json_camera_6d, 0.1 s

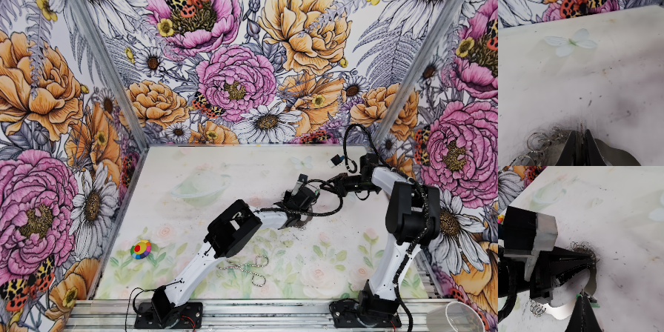R 293 81 960, -80 15 58, 53 -27 80, 1. L 210 113 1032, 29 -31 91, 94 26 -21, 9. Camera 886, 0 -65 -76
{"right": {"position": [0.293, 0.081, 0.960], "rotation": [-0.274, -0.951, -0.140, 0.528, -0.271, 0.805], "gripper": 0.001}, "left": {"position": [0.210, 0.113, 1.032], "rotation": [0.170, -0.913, -0.370, 0.943, 0.260, -0.209], "gripper": 0.009}}

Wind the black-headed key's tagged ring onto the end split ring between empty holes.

{"right": {"position": [0.293, 0.081, 0.960], "rotation": [-0.274, -0.951, -0.140, 0.528, -0.270, 0.805], "gripper": 0.000}, "left": {"position": [0.210, 0.113, 1.032], "rotation": [0.170, -0.913, -0.370, 0.943, 0.260, -0.209], "gripper": 0.008}}
